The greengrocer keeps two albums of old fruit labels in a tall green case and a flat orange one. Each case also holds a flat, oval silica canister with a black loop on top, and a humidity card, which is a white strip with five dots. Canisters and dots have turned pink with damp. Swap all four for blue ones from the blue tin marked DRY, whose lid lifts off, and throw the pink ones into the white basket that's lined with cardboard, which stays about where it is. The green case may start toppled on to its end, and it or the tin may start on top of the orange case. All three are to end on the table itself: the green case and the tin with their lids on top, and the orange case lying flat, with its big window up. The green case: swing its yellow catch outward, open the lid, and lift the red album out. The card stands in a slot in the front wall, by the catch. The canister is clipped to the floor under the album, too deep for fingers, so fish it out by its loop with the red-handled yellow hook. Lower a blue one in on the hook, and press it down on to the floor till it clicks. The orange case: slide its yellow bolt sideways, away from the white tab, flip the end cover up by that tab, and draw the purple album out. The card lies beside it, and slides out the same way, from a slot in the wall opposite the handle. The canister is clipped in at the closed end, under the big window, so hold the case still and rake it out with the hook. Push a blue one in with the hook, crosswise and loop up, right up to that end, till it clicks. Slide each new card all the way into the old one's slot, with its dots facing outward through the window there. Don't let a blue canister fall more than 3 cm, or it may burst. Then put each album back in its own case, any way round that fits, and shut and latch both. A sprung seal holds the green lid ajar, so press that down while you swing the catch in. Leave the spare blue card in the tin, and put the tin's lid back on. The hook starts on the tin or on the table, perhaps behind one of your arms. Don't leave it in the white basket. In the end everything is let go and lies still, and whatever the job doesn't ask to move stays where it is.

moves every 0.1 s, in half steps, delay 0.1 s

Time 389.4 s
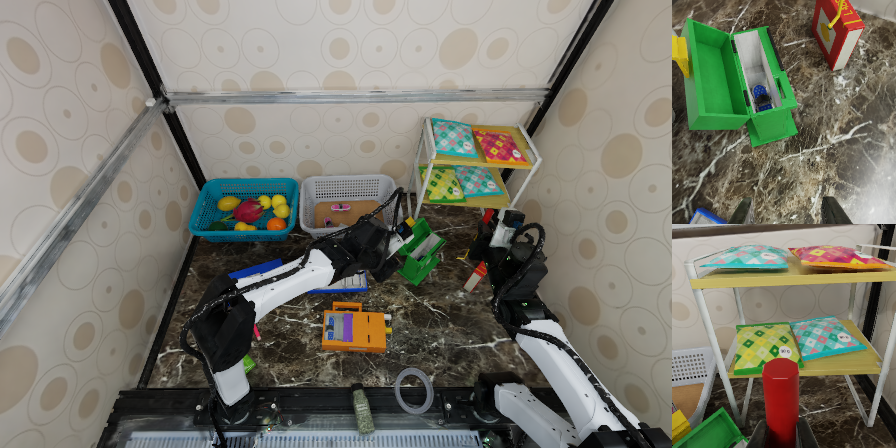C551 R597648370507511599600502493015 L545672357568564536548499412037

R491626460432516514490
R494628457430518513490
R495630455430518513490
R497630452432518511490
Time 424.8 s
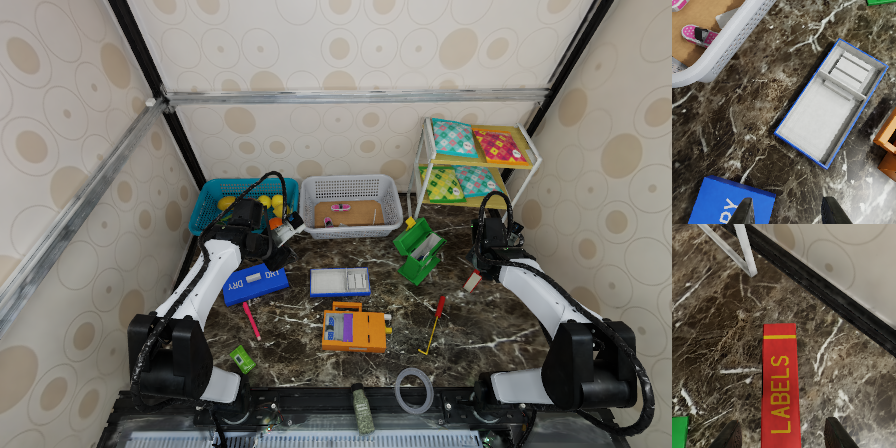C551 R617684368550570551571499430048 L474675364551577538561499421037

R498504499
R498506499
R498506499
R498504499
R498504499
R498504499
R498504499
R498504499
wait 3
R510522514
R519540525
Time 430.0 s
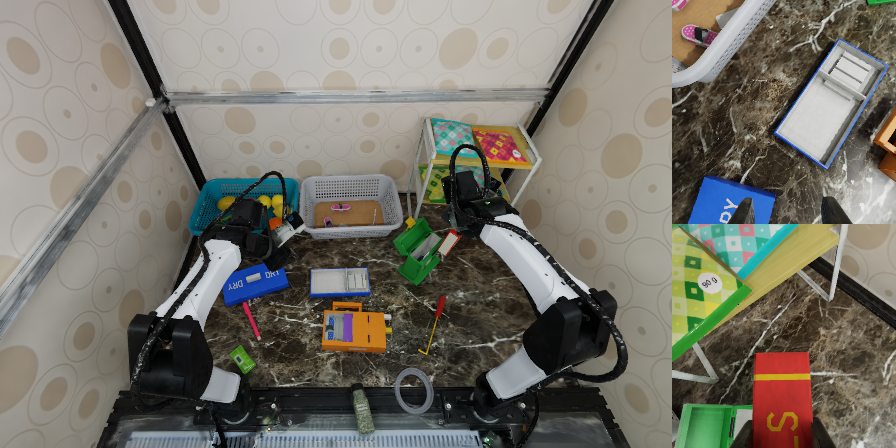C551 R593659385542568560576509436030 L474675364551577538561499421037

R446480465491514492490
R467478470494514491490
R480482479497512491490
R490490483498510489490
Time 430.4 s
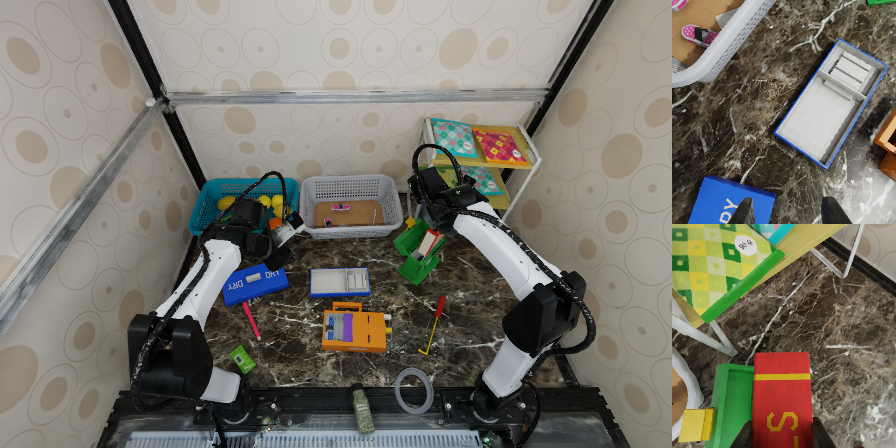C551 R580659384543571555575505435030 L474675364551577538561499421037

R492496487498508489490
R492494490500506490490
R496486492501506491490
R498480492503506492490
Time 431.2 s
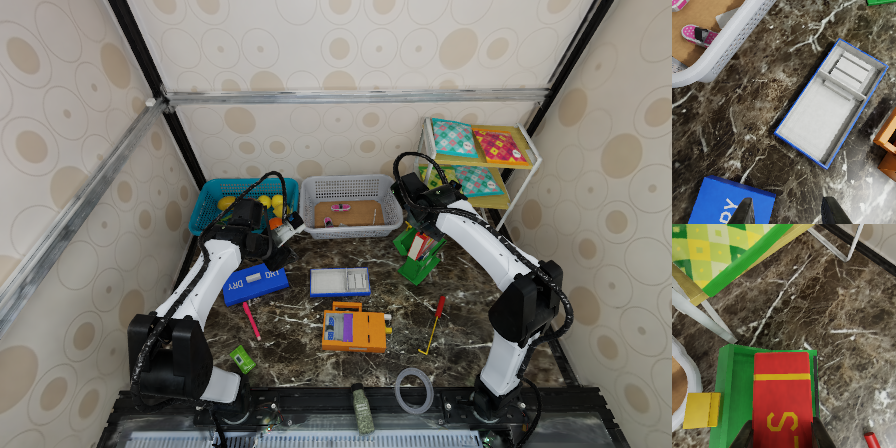C551 R574665384545573552574502433030 L474675364551577538561499421037

R506476492502504490490
R510472490502504490490
R512470489502504490490
R512468489504504491490
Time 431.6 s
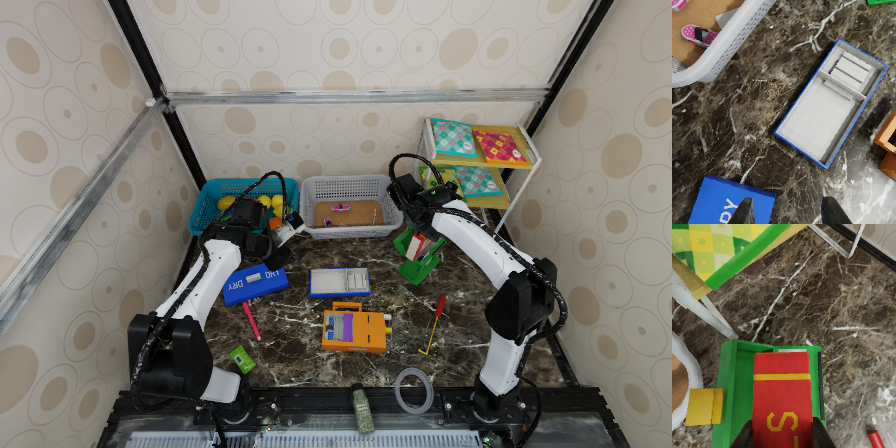C551 R573666384545573551574501433030 L474675364551577538561499421037

R512470489504504491490
R512470489502502490490
R511474491501502491490
R510482492502502494490
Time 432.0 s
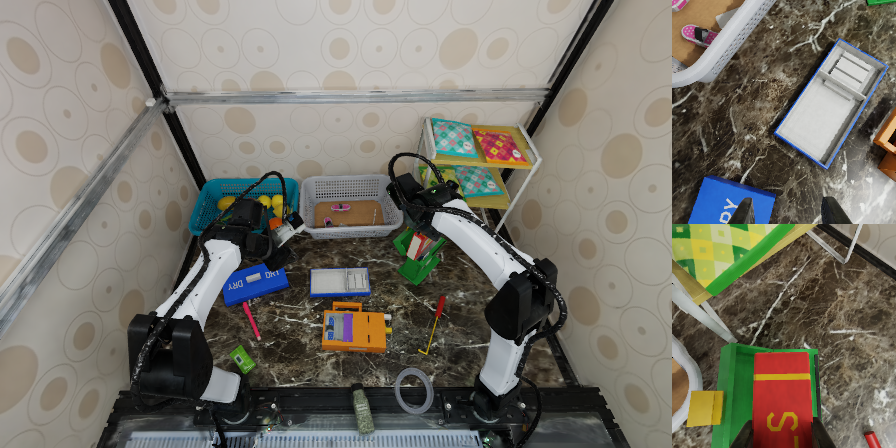C551 R573664384547572552573501432030 L474675364551577538561499421037

R507492493
R503498495
hold
hold
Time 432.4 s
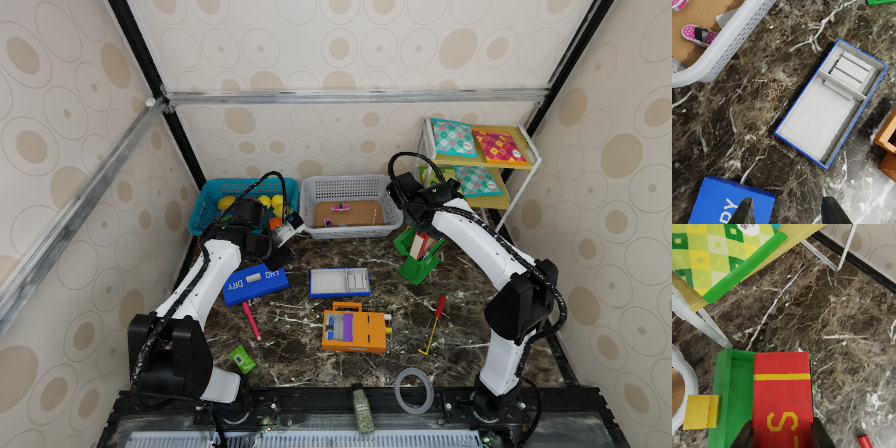C551 R574662383549570551573499431030 L474675364551577538561499421037

hold
R509502511
R517506521
R519506525
R516514526
R511522522
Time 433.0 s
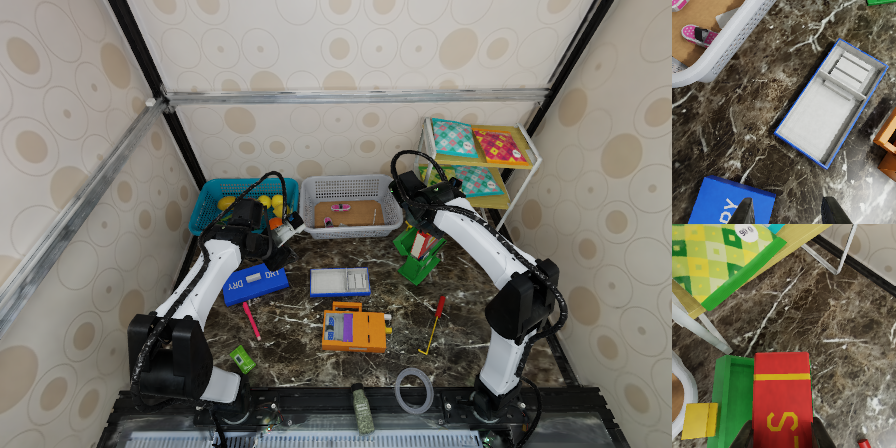C551 R576662385550570552572499431030 L474675364551577538561499421037

R505528521
R501524516
R498522513
R498524510
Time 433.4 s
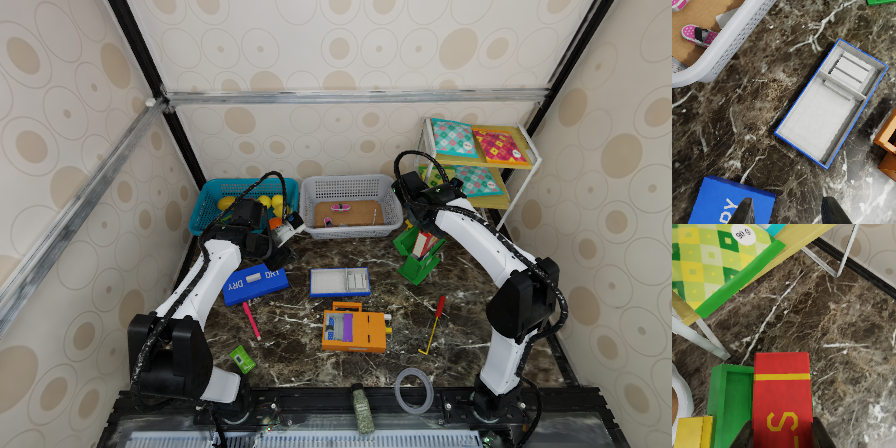C551 R577664386550569552572499431030 L474675364551577538561499421037

R499530509
R499528509
R498520510
R498510510
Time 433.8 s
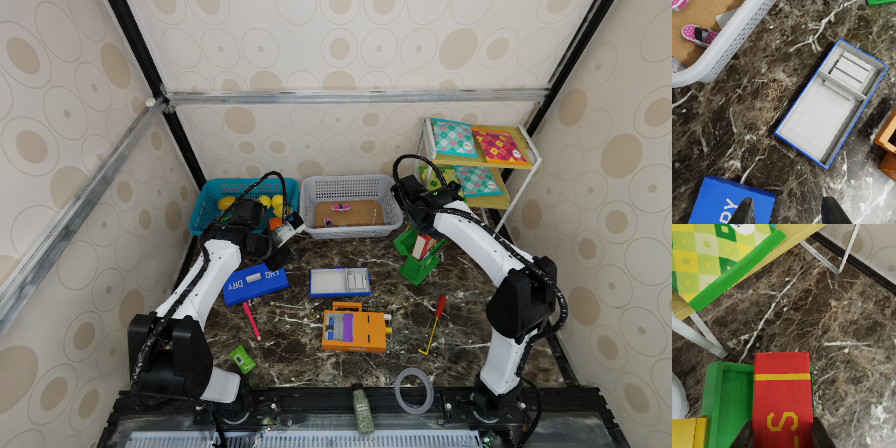C551 R577667386551569551572498431030 L474675364551577538561499421037

R499506509
R500508507
R500508507
R500508507
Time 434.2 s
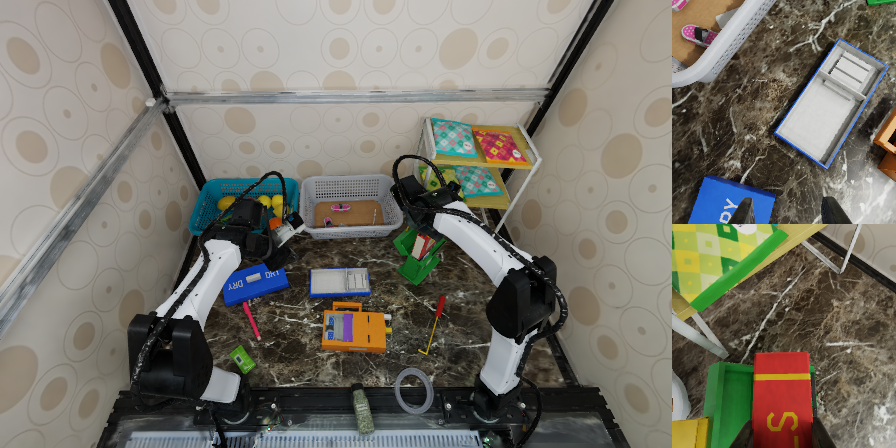C551 R577667387550569552573499431030 L474675364551577538561499421037

R499506504
R496506502
R494504501
R496502499
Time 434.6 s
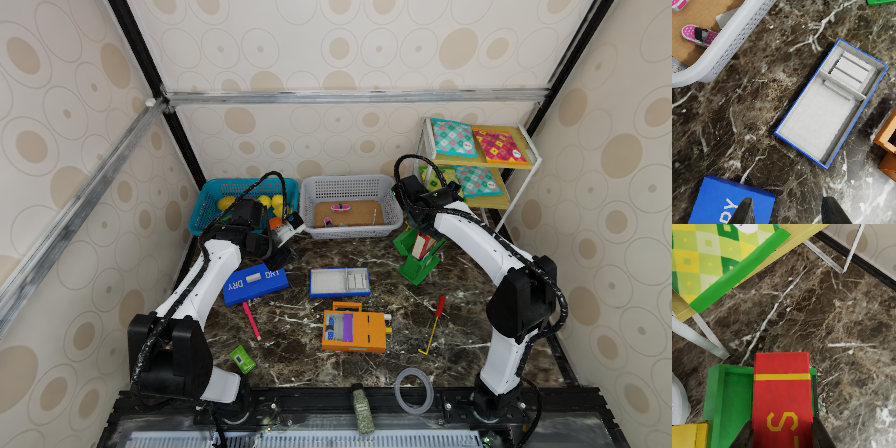C551 R578668388549570552573499432030 L474675364551577538561499421037

hold
hold
hold
hold
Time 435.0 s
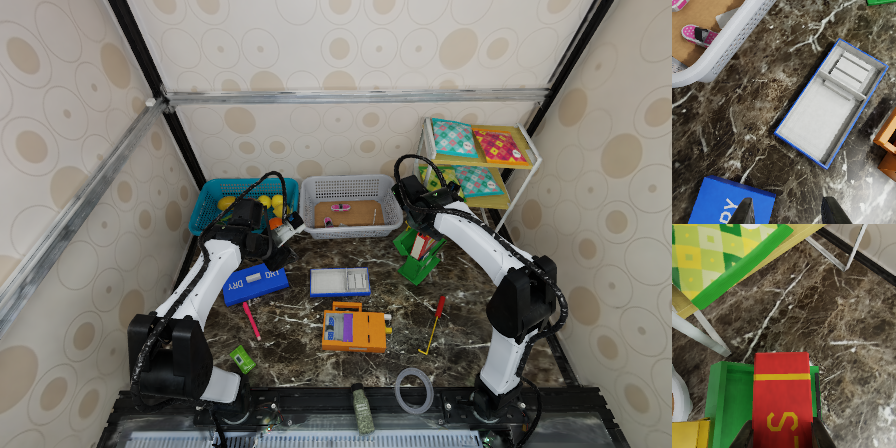C551 R577668388549570552573499432030 L474675364551577538561499421037

R503498499
R506498499
R506504499
R506508499
R504508501
R503508502
R503514502
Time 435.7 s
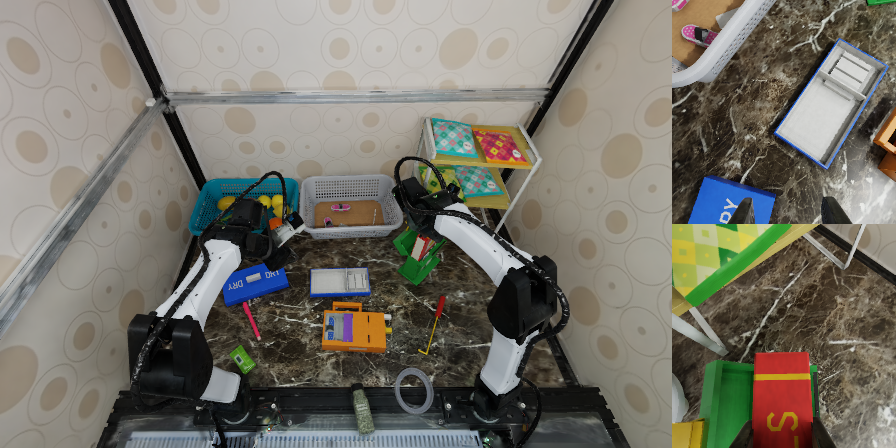C551 R578670387549570552573499432030 L474675364551577538561499421037

R503518502
R503524502
R502530504
R499526502
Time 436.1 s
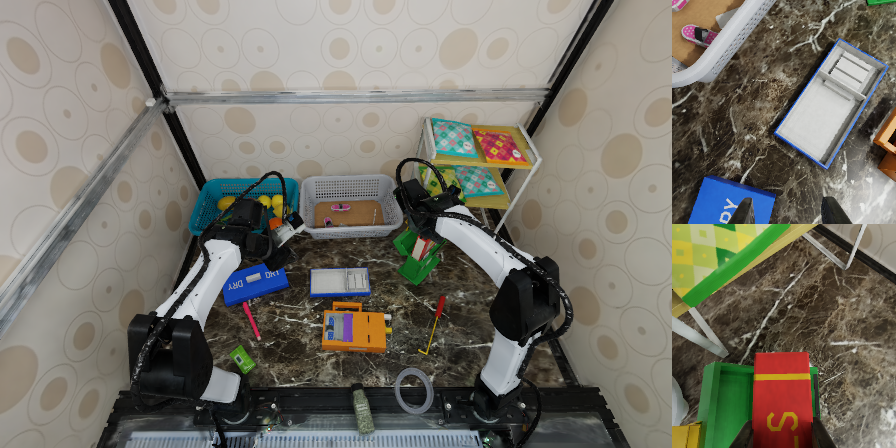C551 R578671387549570552573500432030 L474675364551577538561499421037

R498520503
R498522503
R498522503
R498522503
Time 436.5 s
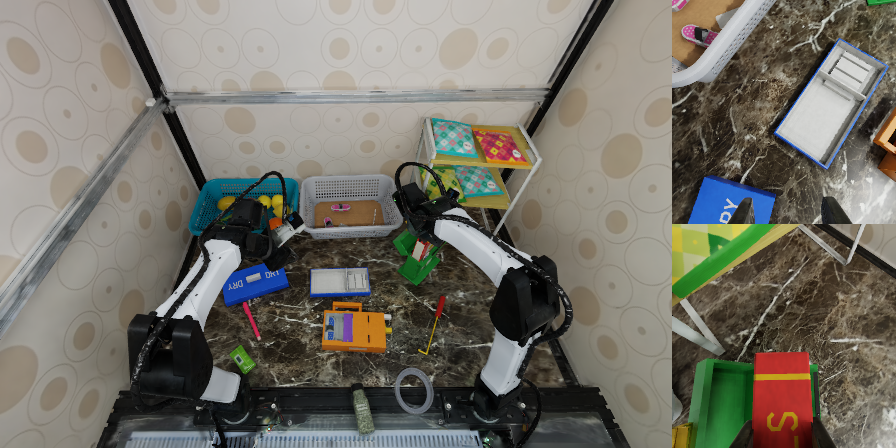C551 R578674387549570552573500432030 L474675364551577538561499421037

R498522503
R498520503
R498522503
R498522503
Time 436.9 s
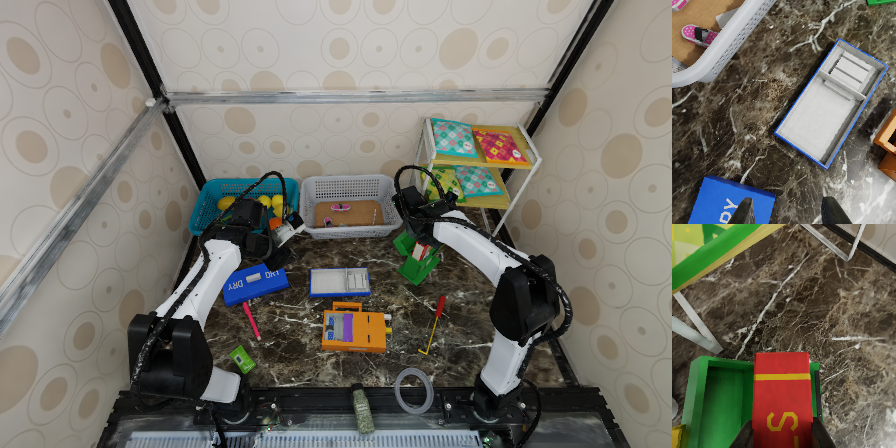C551 R578677387549570552573500432030 L474675364551577538561499421037

R498522503
R498522503
R498524503
R498522503
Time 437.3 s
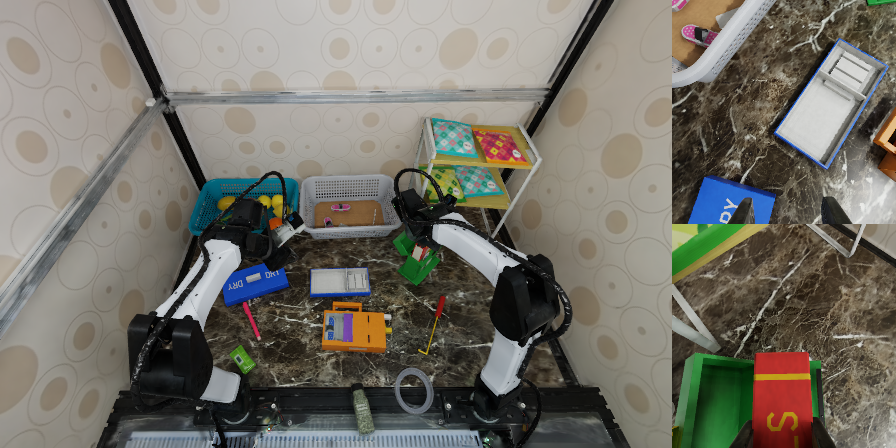C551 R578679387549570552573500432030 L474675364551577538561499421037

R498522503
R498524503
R498524503
R498526503
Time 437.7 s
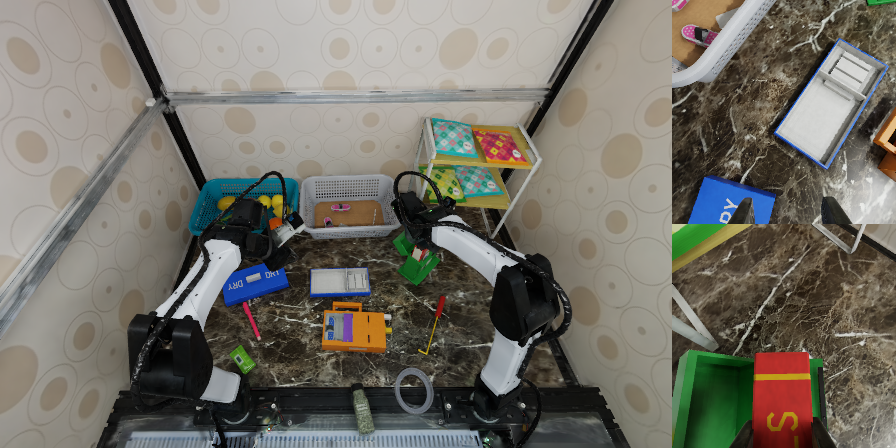C551 R578681387549570552573500432030 L474675364551577538561499421037

R498526503
R498526503
R497528505
R497530505
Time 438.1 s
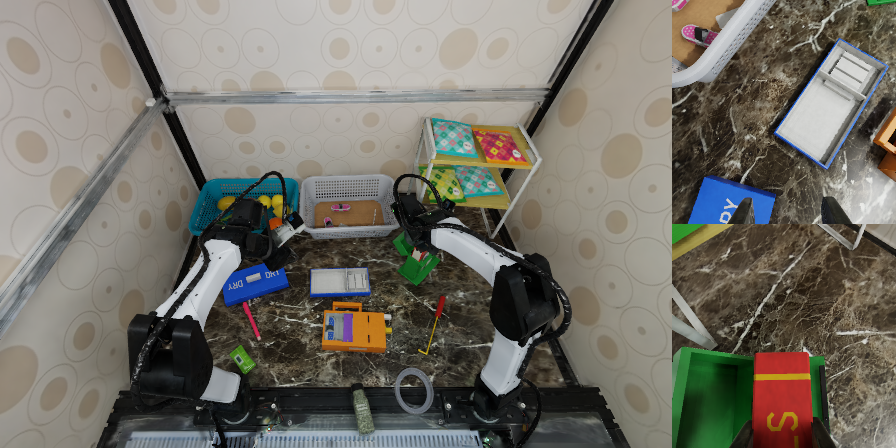C551 R578683387548570553573500432030 L474675364551577538561499421037

R498530503
R499532504
R497534505
R497534505
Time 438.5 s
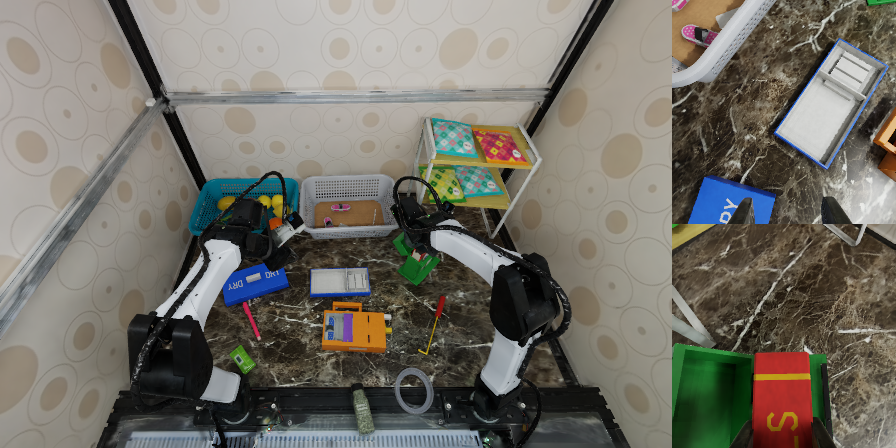C551 R578685387548570553573501432030 L474675364551577538561499421037

R498530503
R499526504
R498522503
R499522504
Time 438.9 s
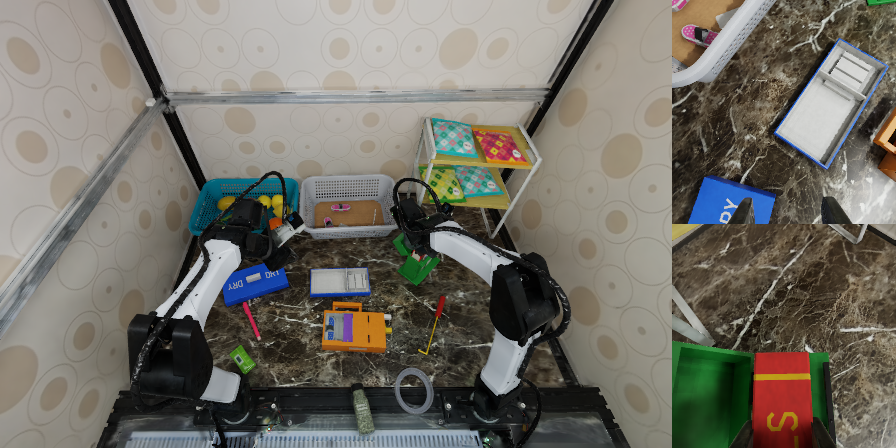C551 R578686387548570553573502432030 L474675364551577538561499421037

R498522503
R498522503
R499520502
R499510502
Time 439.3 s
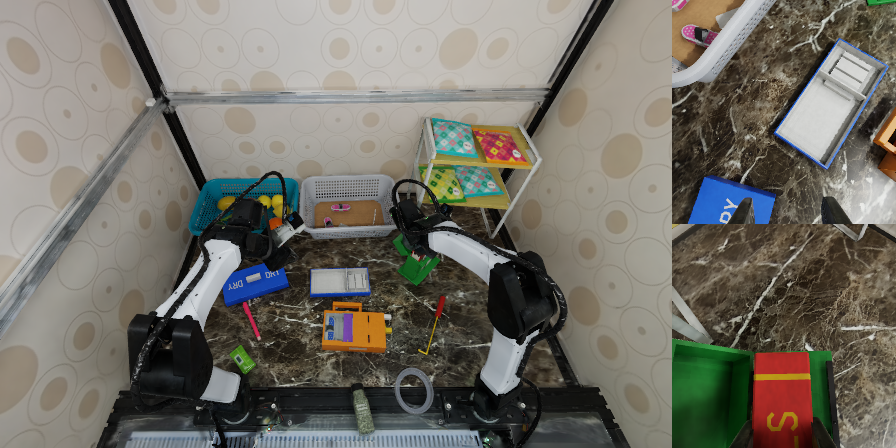C551 R578688387548570552573500432030 L474675364551577538561499421037

R500500500
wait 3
R500500500500500500514
R500500500500500500513
R491460489500496500512
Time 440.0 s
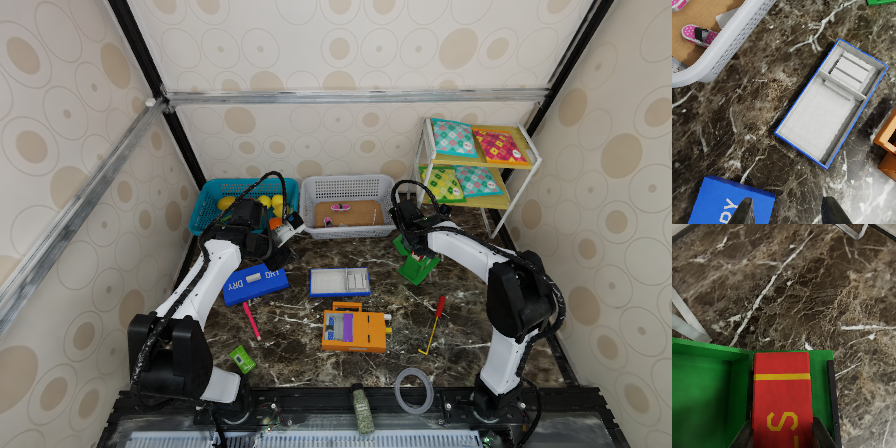C551 R578689387549570552573500432035 L474675364551577538561499421037

R480418476497494501500
R480410476493478500500
R483412479492464502500
R494436477486454500500
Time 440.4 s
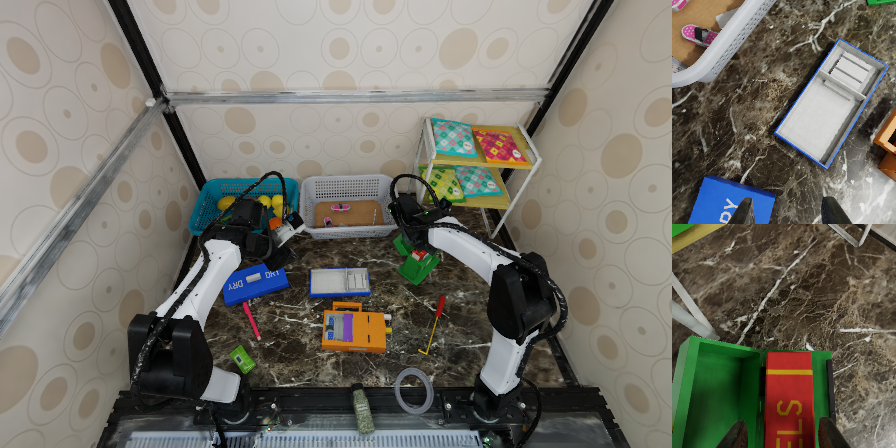C551 R576682387546571553576498435041 L474675364551577538561499421037

R498452482484446499500
R500472486481444496500
R500478490482442497500
R492476497484440499500
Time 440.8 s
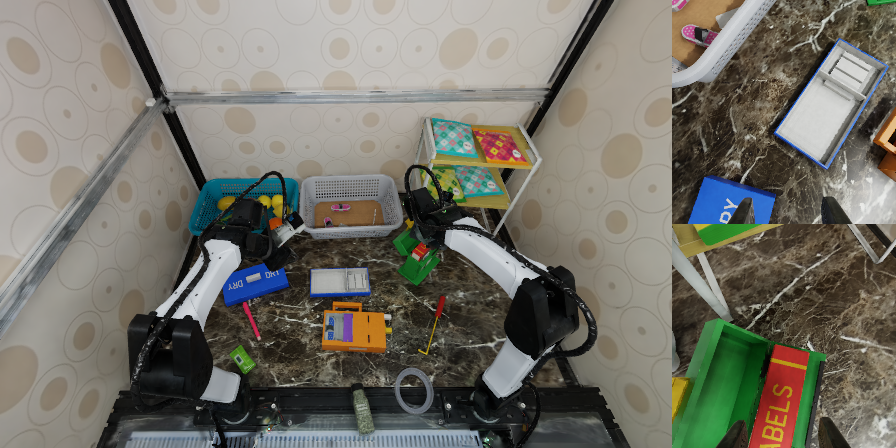C551 R577676384534576556589493455041 L474675364551577538561499421037

R488474499486438503500
R486474500486438503500
R484474499488436504500
R481470499489436505500
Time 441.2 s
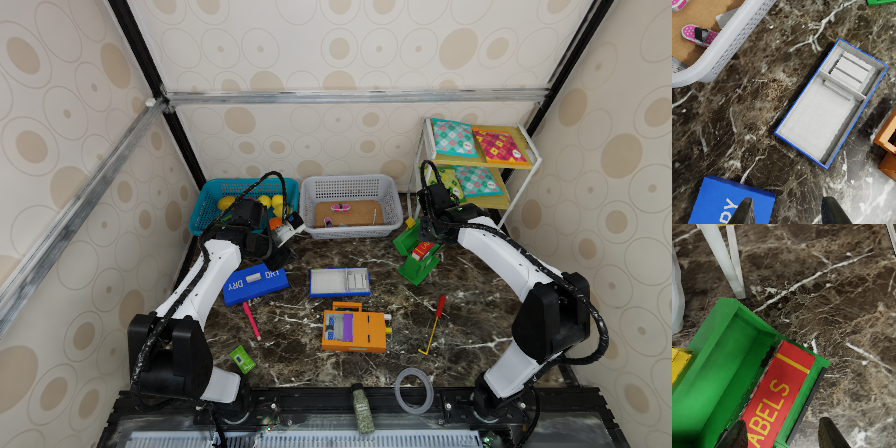C551 R577676384520582554597489480041 L474675364551577538561499421037

R481466499489436505500
R481458499492436504500
R480458498492436504500
R482464495489436505505
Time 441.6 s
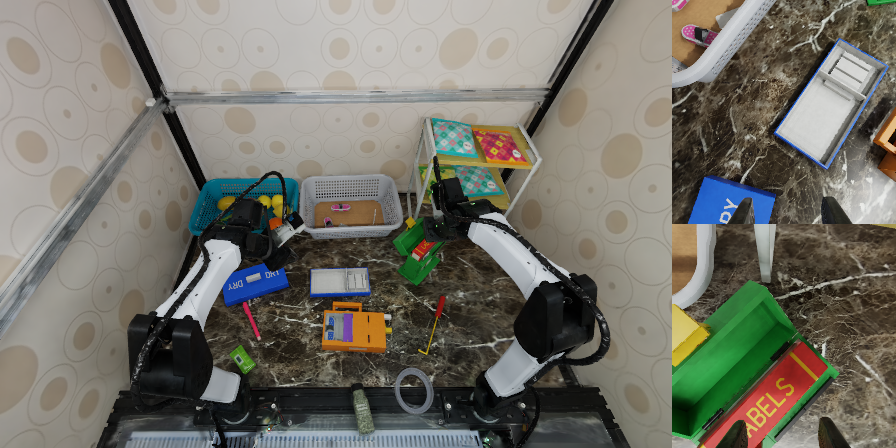C551 R577675385505586550599489508041 L474675364551577538561499421037

R482472490486436503505
R482482490483436503500
R481492489482436502500
R479498488479436502500
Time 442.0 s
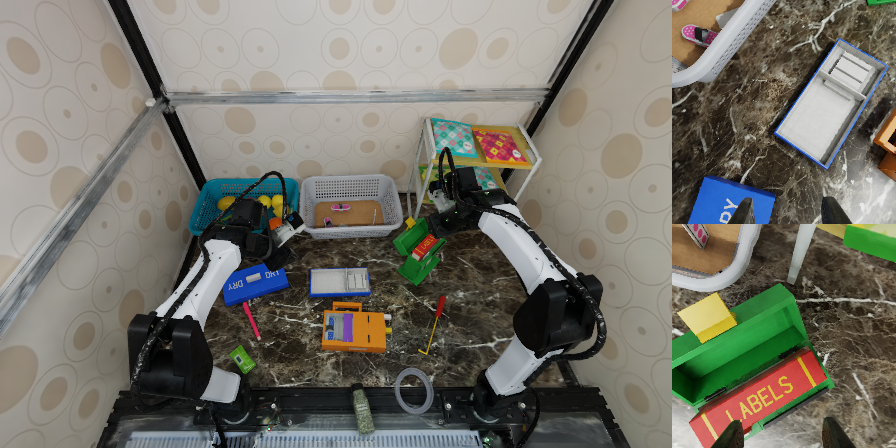C551 R578671385492589545593491535045 L474675364551577538561499421037

R479496488479436502500
R475496490481440504500
R474500489482444505500
R473502486484452506500
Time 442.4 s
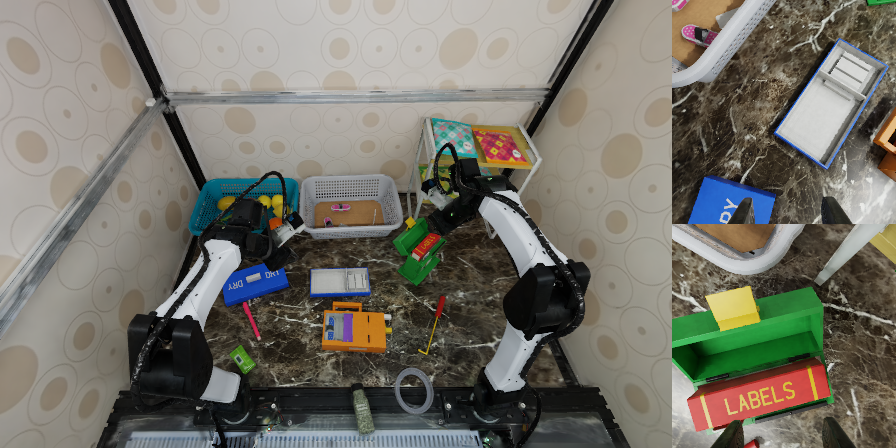C551 R577672387483593533580494559045 L474675364551577538561499421037

R478500482487466505500
R484494481491478506500
R488490482495488507500
R487490486497492508500
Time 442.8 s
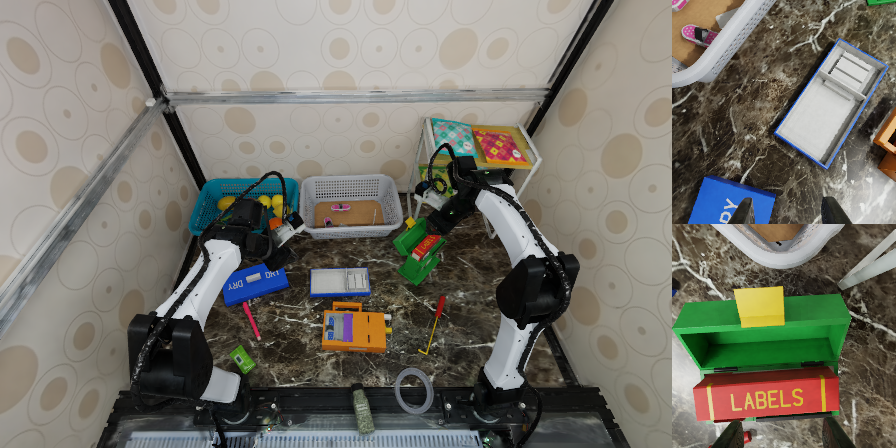C551 R575673387479594525571497571045 L474675364551577538561499421037

R490488490497494508500
R490488490497494508500
R491490492498496506500
R493496495
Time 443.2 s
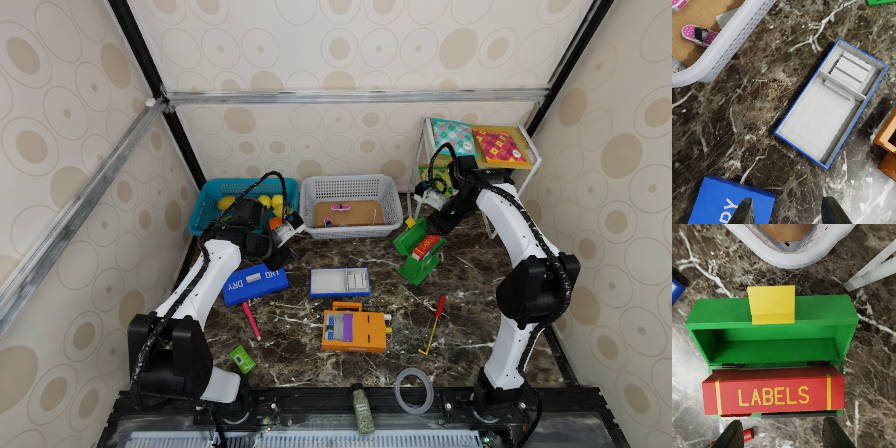C551 R574672386476594524569499572045 L474675364551577538561499421037

R496500495
hold
hold
hold
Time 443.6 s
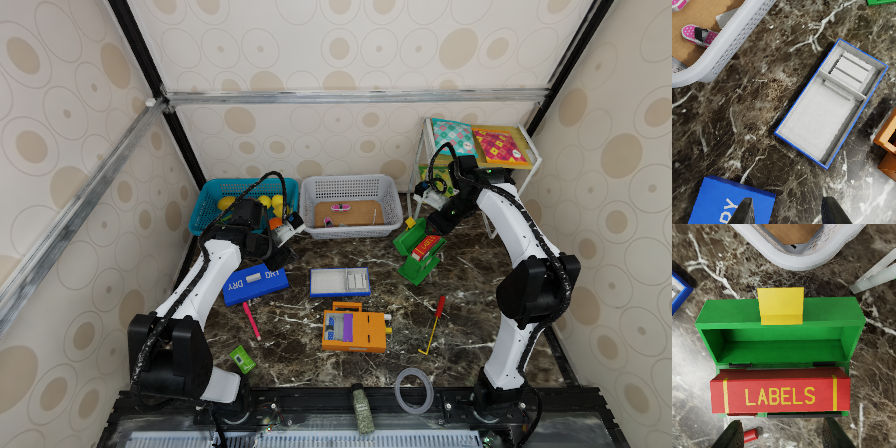C551 R574672385475594523568501573045 L474675364551577538561499421037

hold
R482510519
R463522535
R466522535
R462528537
R467522538
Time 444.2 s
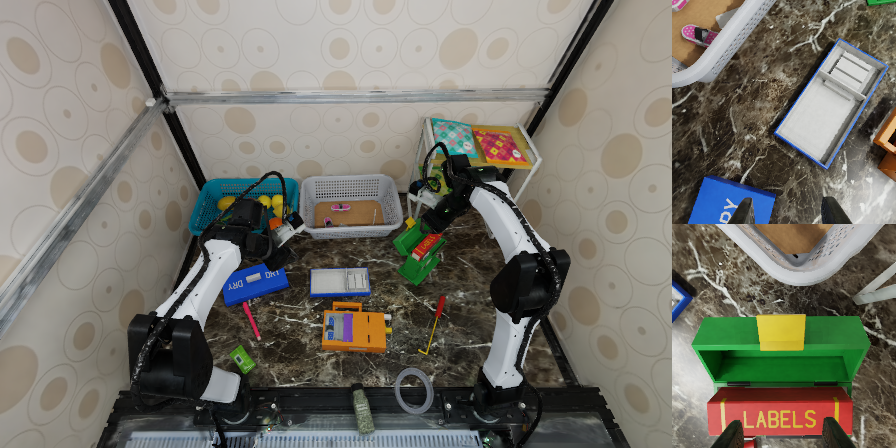C551 R570675388474594522567502574045 L474675364551577538561499421037

R469514542506506499500
R472516537504506498500
R477516533504506498500
R482512534504506498500
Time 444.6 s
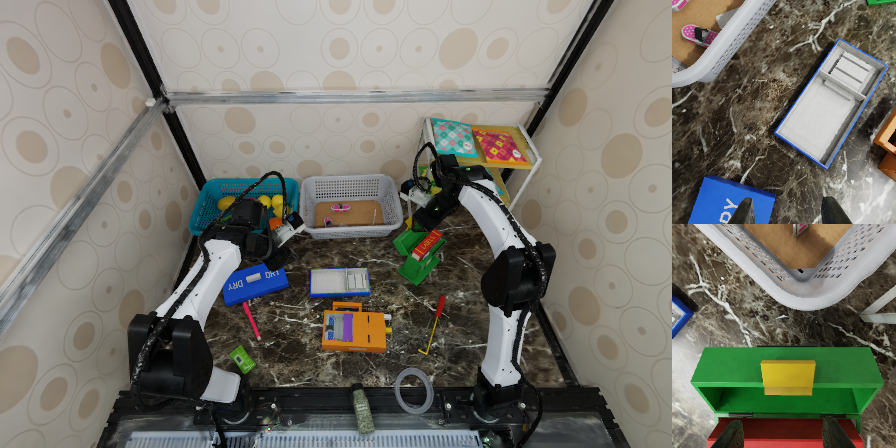C551 R565677392473594521567502574045 L474675364551577538561499421037

R485512529504504498500
R486510527504504498500
R488510521504504498500
R488508521504504498500
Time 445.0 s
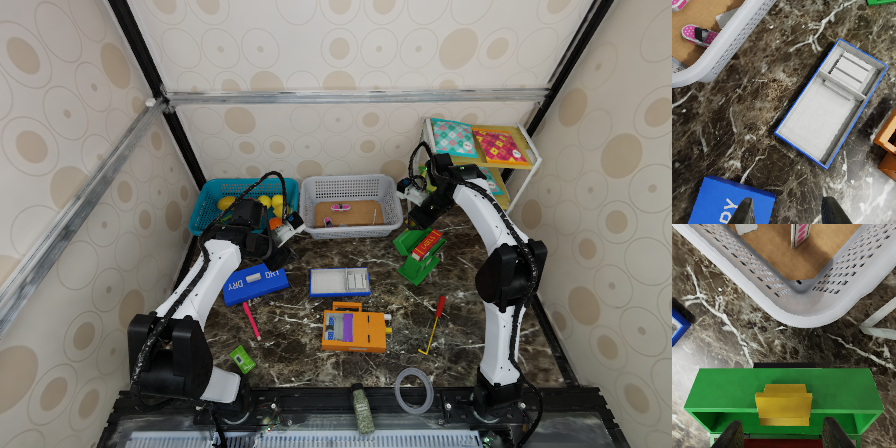C551 R563679395473594522567502574045 L474675364551577538561499421037

R487510523504504498500
R487508523505504496500
R489508519502504497500
R494506515502504497500
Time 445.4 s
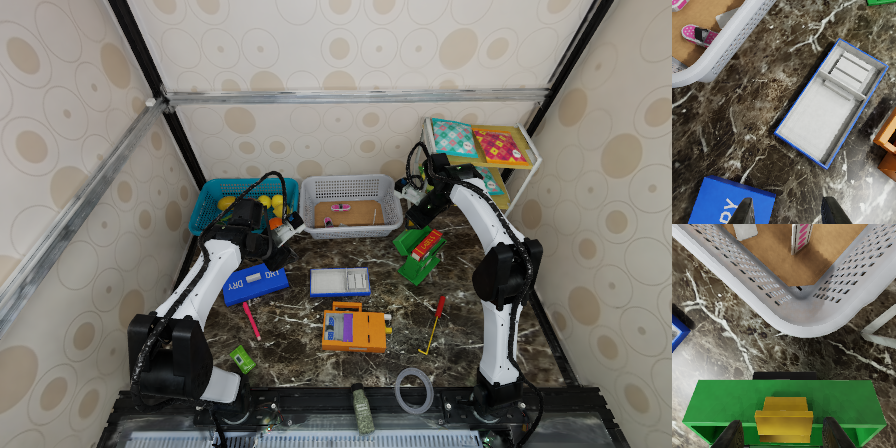C551 R562679396473594522567502574045 L474675364551577538561499421037

R498504513502504497500
R500506507501506496500
R500506507501506496500
R500506507
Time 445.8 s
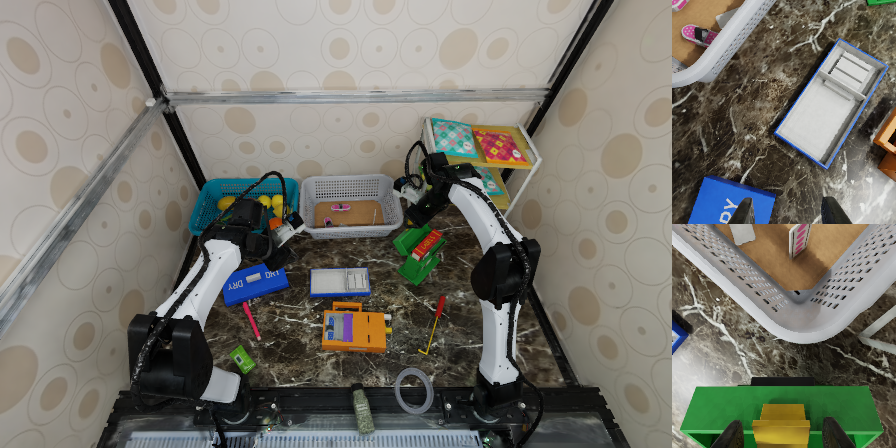C551 R561679397473594523568502573045 L474675364551577538561499421037

R498504506501502498460
R499502504503500499460
R499500504503500499474
R502500504503500499474
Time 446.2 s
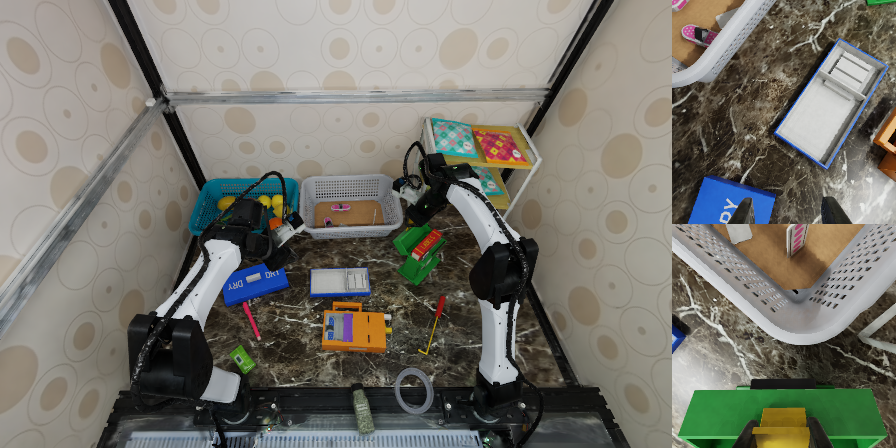C551 R561680398475594522569501573027 L474675364551577538561499421037

R502500504503500499474
R502500504
R502500504
R502500504
R502500504
R502500504
hold
R507494497512500511490
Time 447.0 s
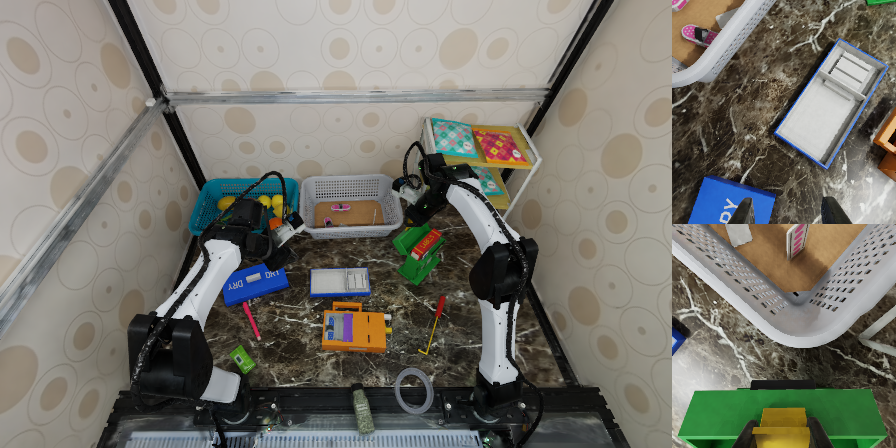C551 R561680398474594523569501573027 L474675364551577538561499421036

R510488492522500520490
R513482485529498528490
R512478486532498532490
R506478495535496534490
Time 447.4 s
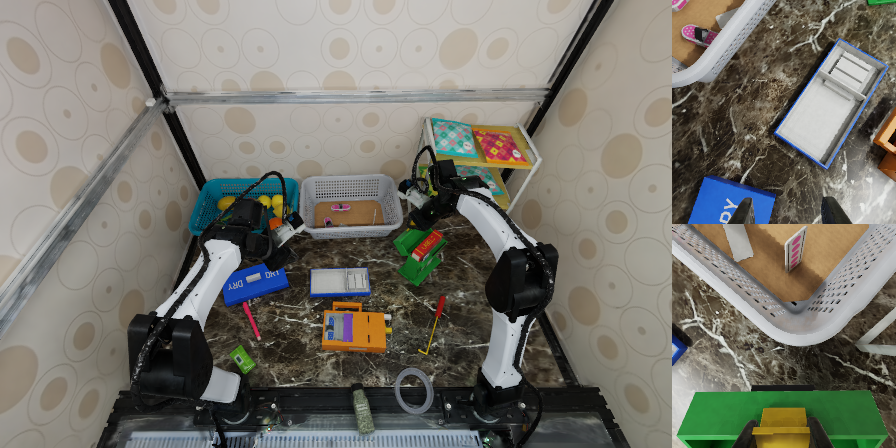C551 R562680396465588534570500571027 L474675364551577538561499421036

R505474493537494535490
R506470492538494536490
R507468490538494536490
R507466490540494537490
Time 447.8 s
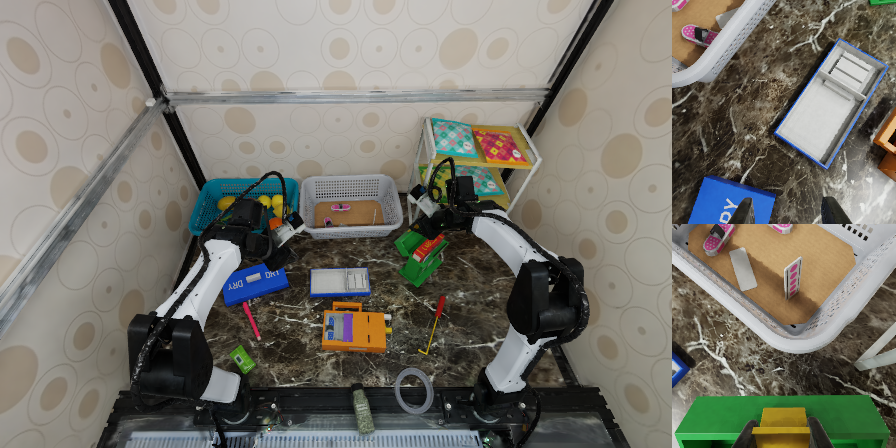C551 R564680395451573548570500571027 L474675364551577538561499421036

R506462492542494538490
R506462495542494538490
R506460495542494541490
R505462493542494541490
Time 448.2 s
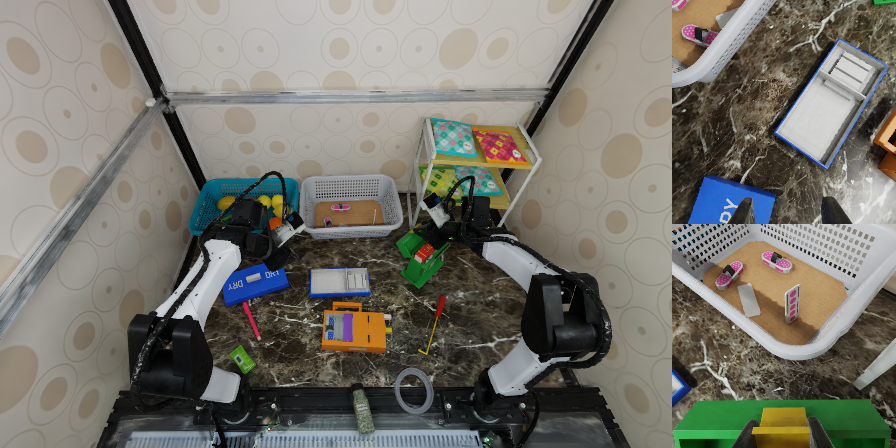C551 R566679392440554559570500571027 L474675364551577538561499421036

R506466495542494541490
R500470500531494529490
R495474504521494519490
R493480507510494510490
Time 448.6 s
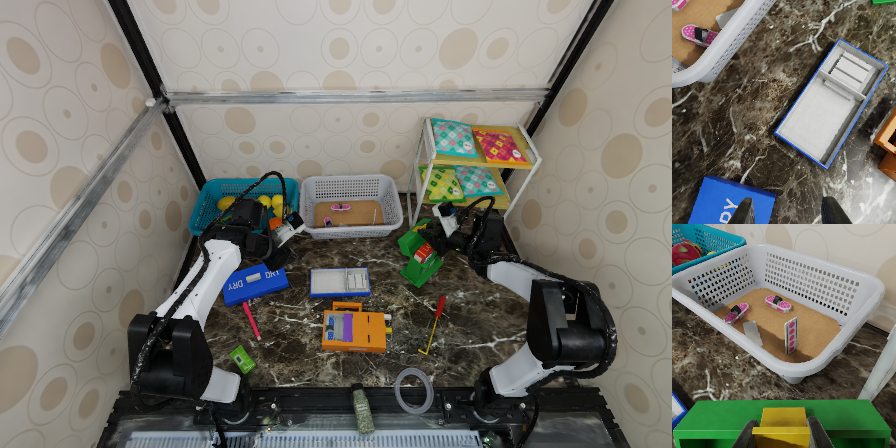C551 R568677391433533567571499571028 L474675364551577538561499421036

R491480506507494507490
R501476496507494507490
R510474485505494506490
R520472475507494505490
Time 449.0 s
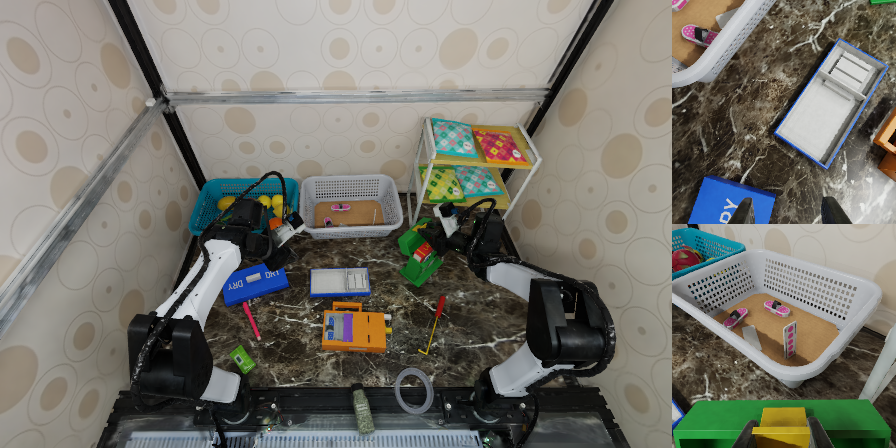C551 R569677391433530568571499571028 L474675364551577538561499421036

R527474468505494503490
R533478462
R535486461
R531494463
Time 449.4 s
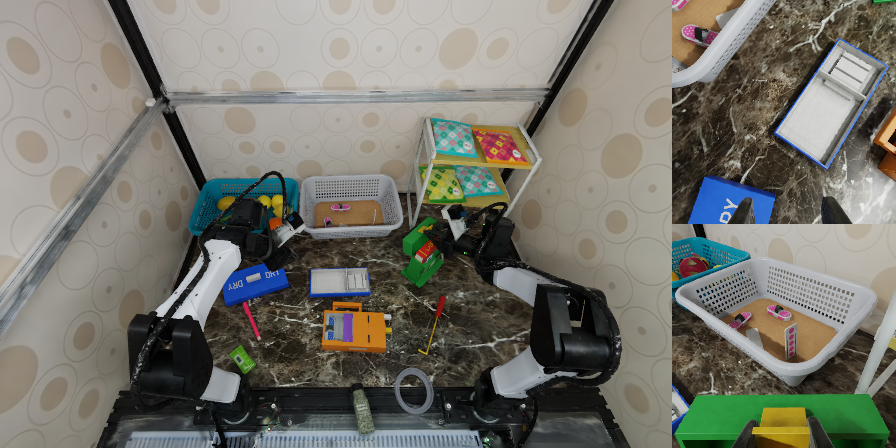C551 R572675387431527568570499571028 L474675364551577538561499421036

R528502466
R523506470
R516508477
R514512480
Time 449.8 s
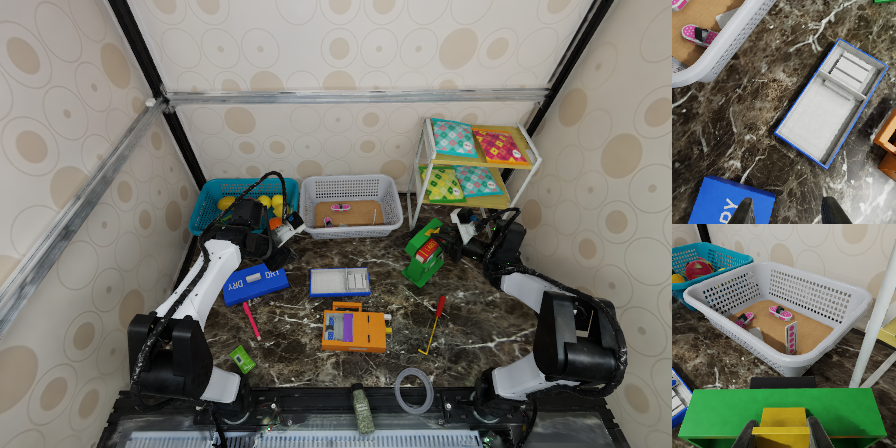C551 R576673384430525567569499572028 L474675364551577538561499421036

R514516480495498497490
R516518477495498497490
R516520477495500497490
R516522477493500495490
